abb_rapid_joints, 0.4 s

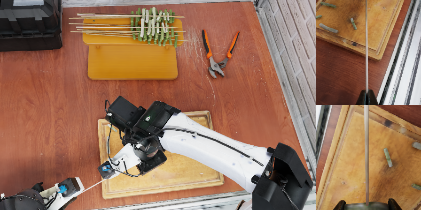R joints 53 98 74 -65 -5 -68, 180 -46 101, -6 8 -99, 87 50 -1, 47. L joints -67 25 20 -40 -5 -4, 87 124 103, 34 -61 -72, -88 -48 0, 1. Camera -4 -5 872, 40 -11 -91, -5 -99 10
T_ROB_R: MoveAbsJ [53.0,98.1,74.4,-64.5,-5.0,-67.7], vmax, fine, tool0;
T_ROB_R: g_MoveTo 46.5;
T_ROB_L: MoveAbsJ [-67.4,25.4,20.2,-40.5,-4.7,-4.2], vmax, fine, tool0;
T_ROB_L: g_MoveTo 0.9;

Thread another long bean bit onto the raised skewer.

T_ROB_R: MoveAbsJ [53.2,98.2,75.8,-64.3,-6.8,-67.1], vmax, fine, tool0;
T_ROB_R: g_MoveTo 43.3;
T_ROB_L: MoveAbsJ [-67.8,25.1,20.1,-39.9,-5.5,-4.8], vmax, fine, tool0;
T_ROB_L: g_MoveTo 0.0;
